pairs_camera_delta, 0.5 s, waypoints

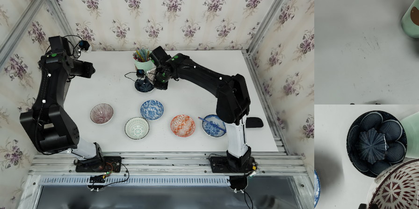R -4 -105 869, -29 18 94, 13 -96 23, 4. L -306 -158 801, 18 -11 98, 96 22 -15, 18. Camera 818, -1 -52 -85

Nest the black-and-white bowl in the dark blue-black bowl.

R: position x=-51 y=-14 z=-6 rotation rx=-0.5 ry=+2.8 rz=+1.4 grip=-4 | L: position x=+0 y=+0 z=+0 rotation rx=+0.1 ry=+0.0 rz=+0.0 grip=-1
